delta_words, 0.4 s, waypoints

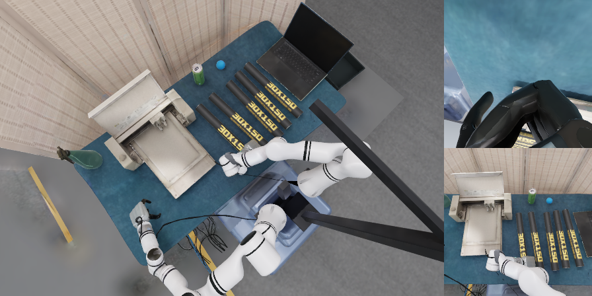R 113 1220 231, -54 83 12, 67 34 66, 76, tips -29 82 129, -37 147 139, -36 83 85, -46 84 66, -63 80 59. L -321 1154 -57, 48 85 23, -69 21 69, 70, tips 8 83 128, 21 142 144, 23 80 81, 36 84 68, 53 80 60. Camera 1258, 0 98 20, 100 0 0

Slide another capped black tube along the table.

R right 4 down 9 away 5 tipaway 1 close 22t501507495i499491500m500500500 L near 1 tipaway 0 open 5t500501499i500499500
